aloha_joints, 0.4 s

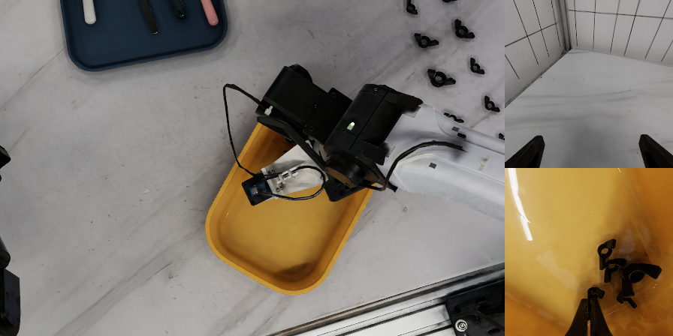R joints 38 100 62 -47 3 -59, 251 -112 31, 11 1 -99, 98 15 11, 5. L joints -3 91 24 48 -22 -9, 395 349 99, 89 33 -32, 35 -94 3, 91. Camera 156 8 772, 14 -3 -99, -29 -96 -1
[-0.049, 1.588, 0.419, 0.830, -0.384, -0.157, 1.00, 0.670, 1.751, 1.082, -0.821, 0.057, -1.034, 0.06]

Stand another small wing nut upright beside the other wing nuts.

[-0.049, 1.588, 0.419, 0.830, -0.384, -0.157, 1.00, 0.671, 1.667, 1.273, -1.078, 0.064, -1.040, 0.00]
